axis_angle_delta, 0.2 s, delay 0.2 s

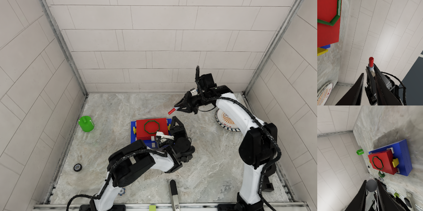R 427 -40 230, 16 78 -60, -32 -54 -78, 20. L 362 -23 210, 98 18 6, -12 30 95, 24. Camera -122 66 886, 65 -1 -76, -1 -100 1

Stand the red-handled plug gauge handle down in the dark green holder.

right gripper: 1.3
left position: -0.3 0.2 0.3; rotation: -0.47 0.44 0.76 0.3; gripper: 2.4
